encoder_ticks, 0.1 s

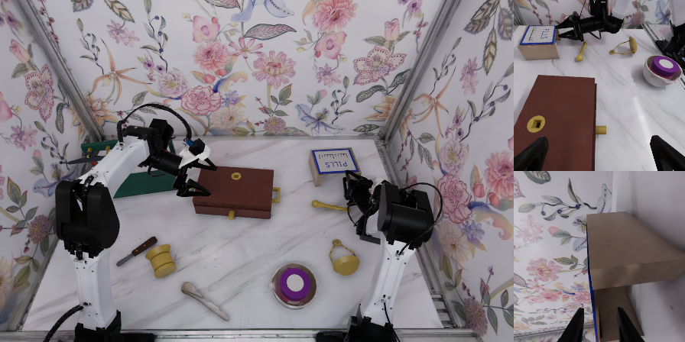R joints -17 129 49 72 -33 89, 504 -365 60, 96 27 -11, -13 3 -99, 30. L joints -11 122 109 -71 62 77, 389 78 191, -12 -87 -48, -99 8 9, 94. Camera -144 -53 865, 64 0 -77, -1 -100 0
1853,3511,2603,2865,1676,3061,30,1921,3431,3283,1240,2751,2921,94

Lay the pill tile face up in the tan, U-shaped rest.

1866,3544,2631,2918,1676,3082,30,1921,3431,3283,1240,2751,2921,94
